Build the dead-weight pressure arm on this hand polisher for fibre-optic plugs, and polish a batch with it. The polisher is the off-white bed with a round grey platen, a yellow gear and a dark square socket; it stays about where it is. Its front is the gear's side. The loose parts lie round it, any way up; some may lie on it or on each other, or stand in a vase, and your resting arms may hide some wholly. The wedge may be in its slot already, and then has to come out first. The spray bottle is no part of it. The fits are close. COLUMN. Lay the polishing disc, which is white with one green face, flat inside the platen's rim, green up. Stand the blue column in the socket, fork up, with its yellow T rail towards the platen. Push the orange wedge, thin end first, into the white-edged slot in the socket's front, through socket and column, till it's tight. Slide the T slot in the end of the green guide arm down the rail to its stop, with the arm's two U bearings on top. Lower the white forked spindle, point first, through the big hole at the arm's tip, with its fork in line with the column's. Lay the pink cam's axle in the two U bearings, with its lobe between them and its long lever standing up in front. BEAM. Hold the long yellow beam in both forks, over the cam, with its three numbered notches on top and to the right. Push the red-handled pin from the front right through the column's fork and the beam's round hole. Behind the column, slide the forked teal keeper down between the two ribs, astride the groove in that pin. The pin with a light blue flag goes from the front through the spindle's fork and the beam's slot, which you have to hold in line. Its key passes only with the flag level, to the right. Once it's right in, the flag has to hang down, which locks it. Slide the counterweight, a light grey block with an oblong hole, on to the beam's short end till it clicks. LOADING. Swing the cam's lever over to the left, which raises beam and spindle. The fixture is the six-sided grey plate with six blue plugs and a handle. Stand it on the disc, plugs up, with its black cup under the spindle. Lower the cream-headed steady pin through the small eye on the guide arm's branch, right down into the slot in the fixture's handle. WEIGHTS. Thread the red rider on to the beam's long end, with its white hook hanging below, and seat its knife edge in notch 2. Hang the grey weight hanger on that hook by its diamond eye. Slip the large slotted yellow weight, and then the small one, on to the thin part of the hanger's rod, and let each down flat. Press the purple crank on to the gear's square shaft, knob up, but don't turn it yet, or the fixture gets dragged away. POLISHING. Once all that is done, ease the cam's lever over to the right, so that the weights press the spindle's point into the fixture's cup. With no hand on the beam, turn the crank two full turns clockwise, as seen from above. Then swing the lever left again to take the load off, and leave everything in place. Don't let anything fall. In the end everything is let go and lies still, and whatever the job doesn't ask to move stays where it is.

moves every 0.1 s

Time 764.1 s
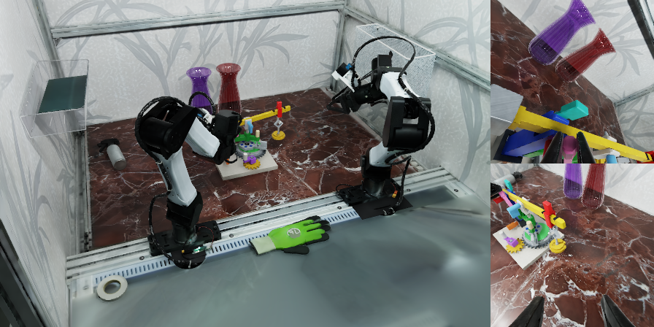C537 R567658552424550541547500588052 L479673541490521597564427523014

L498502500
L498502500
L498502500
L498502500
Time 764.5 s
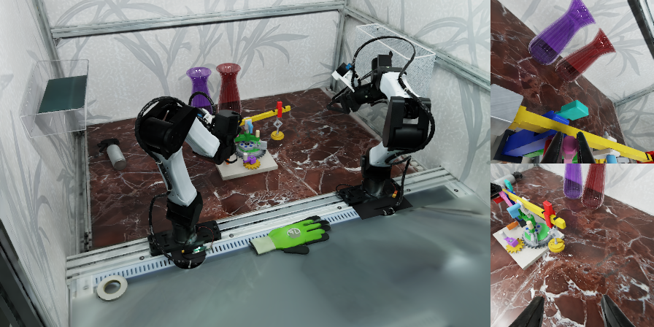C537 R567658552424550541547500588052 L479673541490521597564427523014

L498502500
L498502500
L498502500
L498502500
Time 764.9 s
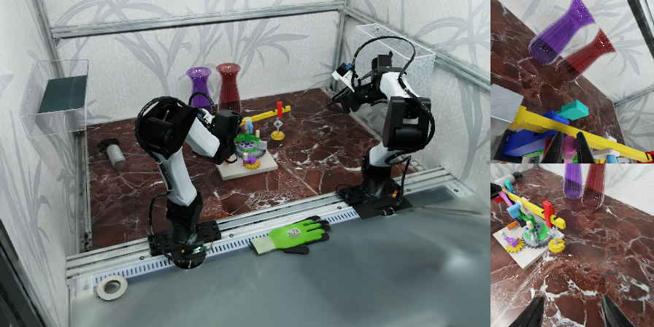C537 R567658552424550541547500588052 L479673541490521597564427523014

L498502500
L498502499
L498502500
L498502500
L498502500
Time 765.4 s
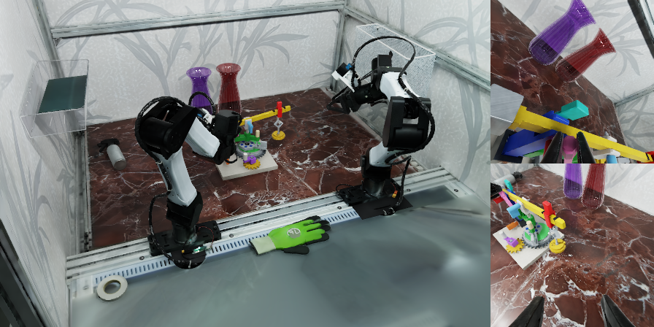C537 R567658552424550541547500588052 L479673541490521597564427523014

L498502500
L498502499
L499501500
hold
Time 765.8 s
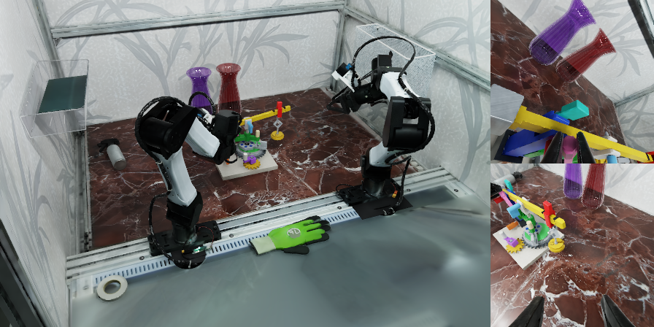C537 R567658552424550541547500588052 L479673541489521597564427523014

hold
hold
hold
hold
hold
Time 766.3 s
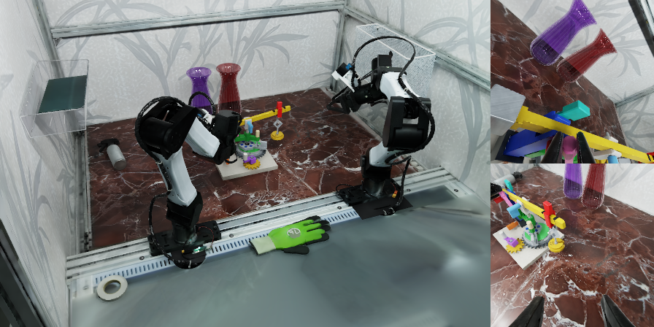C537 R567658552424550541547500588052 L478673541489521597565427523014

hold
hold
hold
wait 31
L500500500500500499514
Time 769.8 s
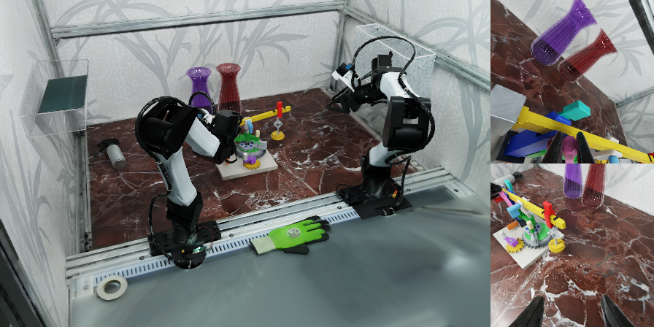C537 R567658552424550541547500588052 L478674541488522597565428524016

L500499500501501498506
L503496496502501498500
L507492492503503497495
L506492488502502497500
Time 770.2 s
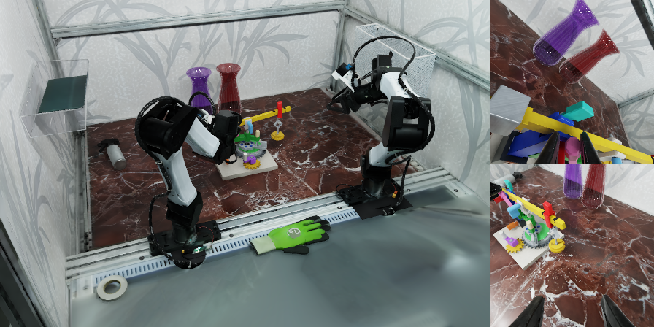C537 R567658552424550541547500588052 L478674540487522597565428525020

L505490485502502497500
L506490484502502497500
L506489484502502497500
L507482482501505500500
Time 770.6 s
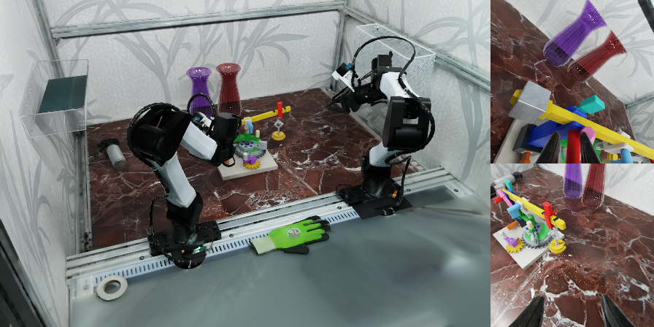C537 R567658552424550541547500588052 L475675535484526595567432530020

L509472481501508502500
L503472488500511507500
L499479496497514512500
L498485503494517516500
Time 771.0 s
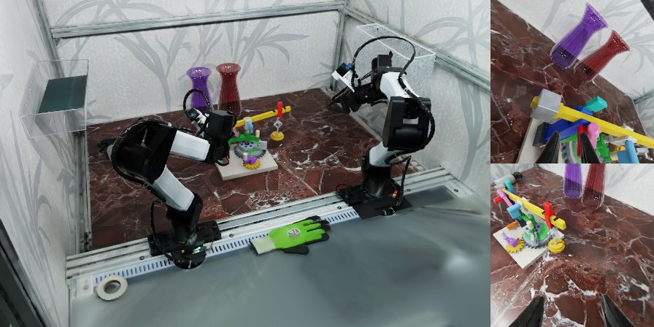C537 R567658552424550541547500588052 L470673531482530594574441533020

L500484506493520516500
L505478506495524515500
L507475505496526515500
L507475502497528515500
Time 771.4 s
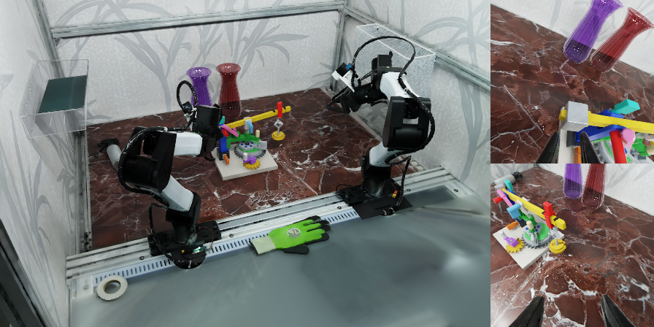C537 R567658552424550541547500588052 L462674531485542590586461532020

L507474500498529515500
L507472497499531514500
L508470494500532514500
L510467491502534513500
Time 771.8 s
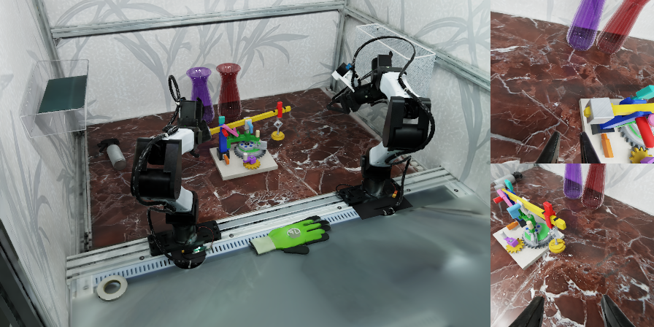C537 R567658552424550541547500588052 L455674528493551586595479521020

L512466488504535513500
L514464485506536512500
L517463484508535511500
L521462487510532508500
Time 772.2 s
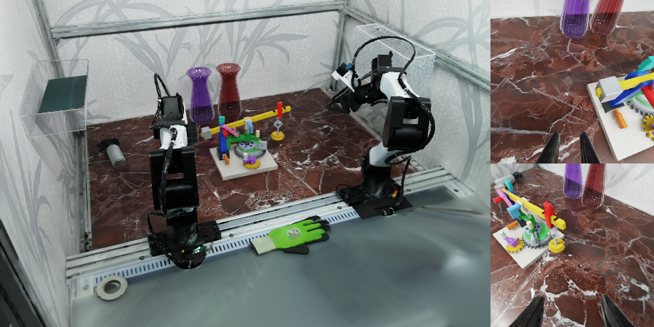C537 R567658552424550541547500588052 L450672521504557582599490503020

L524463490512529506500
L524463493513526505500
L522463495514522504500
L520461497515520503500
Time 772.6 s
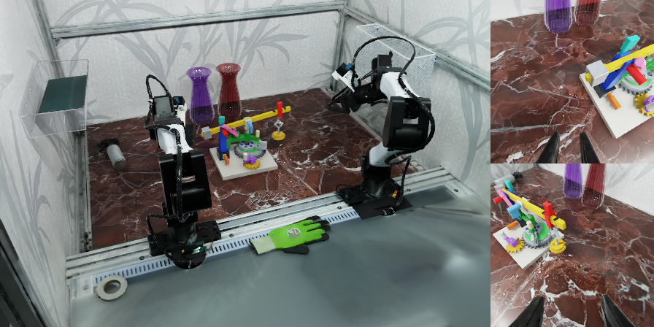C537 R567658552424550541547500588052 L451671517513558580599494488020

L519460498515518503500
L517460499516517503500
L517460499516517503500
L517462500515516503500
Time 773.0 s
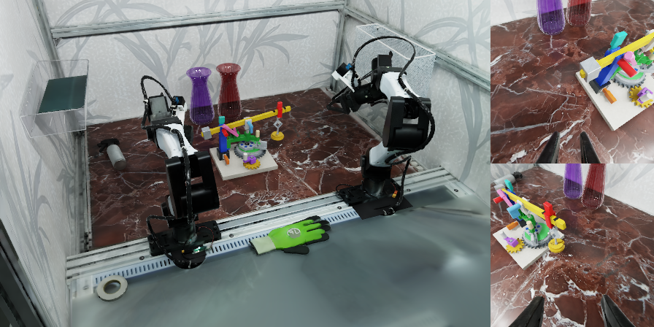C537 R567658552424550541547500588052 L451669514517557580598496482020

L517464503515514502500
L517465505515513501500
L516466506515511501500
L515466506514510501500
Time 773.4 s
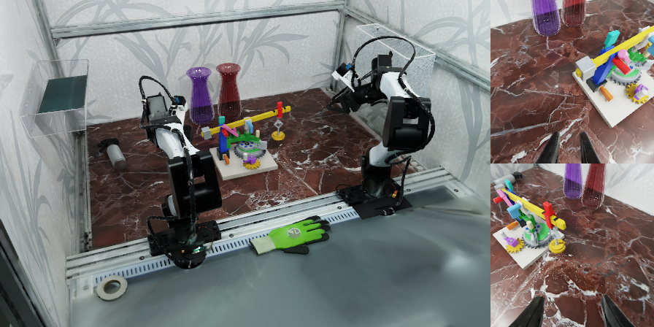C537 R567658552424550541547500588052 L452668514520557580598496478020

L515466507514510501500
L513469507513509501500
L510477506510507500500
L508487504506505500500
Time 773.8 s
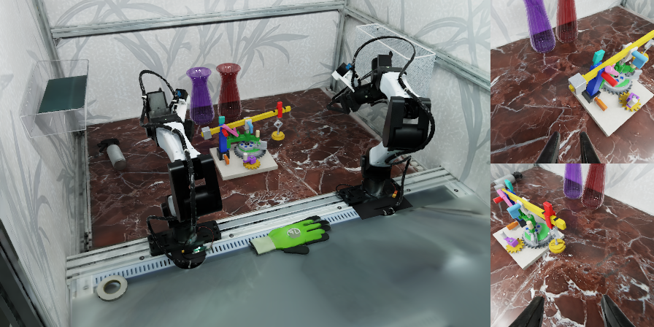C537 R567658552424550541547500588052 L454662515524549584596499472020

L504493502503503499500
L502497501
hold
hold
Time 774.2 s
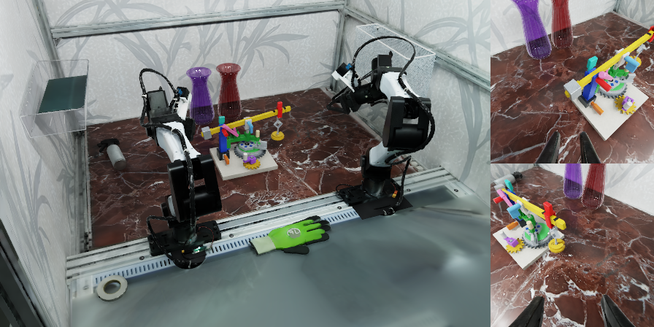C537 R567658552424550541547500588052 L455660516527546584595500470020

L498501500
L498502500
hold
hold
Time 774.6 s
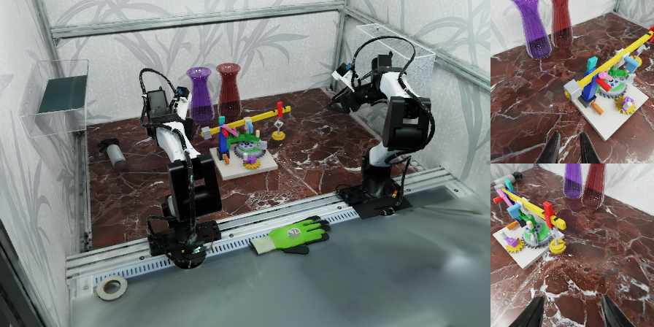C537 R567658552424550541547500588052 L455660516527546584595500469020

hold
hold
hold
hold
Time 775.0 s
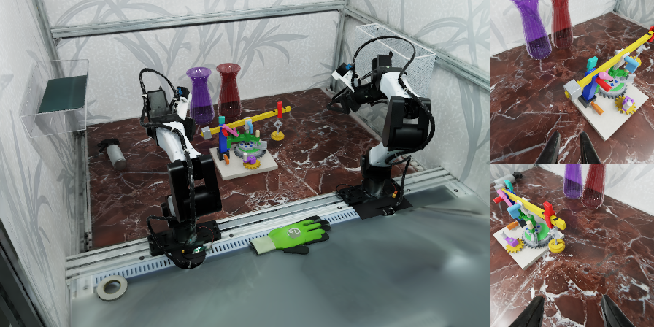C537 R567658552424550541547500588052 L455660516527546584595500469020

hold
hold
hold
hold
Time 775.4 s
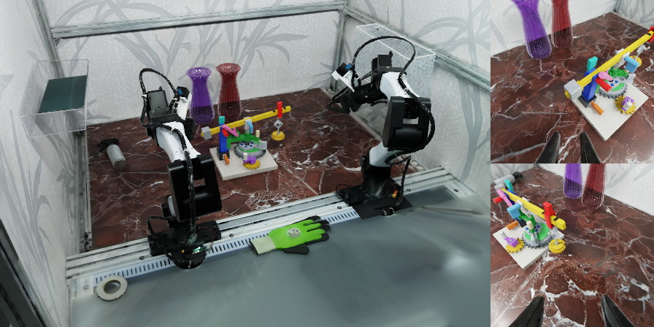C537 R567658552424550541547500588052 L455660516527546584595500470020

hold
hold
hold
hold
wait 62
done
